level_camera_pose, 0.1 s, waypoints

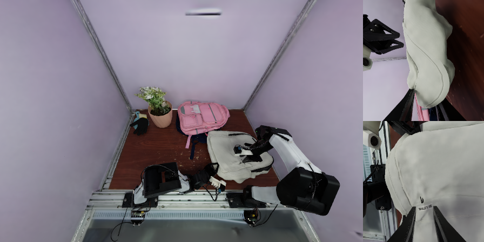R 370 656 247, -32 94 -9, 0 10 100, 30. L 214 711 222, 78 23 58, -19 97 -12, 32. Camera 790, -1 77 64, 100 1 0
R593664312468594491500510600030 L554678306578523558481597488032

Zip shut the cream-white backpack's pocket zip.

R592667311469594489496511599030 L551685305574532558471594484000
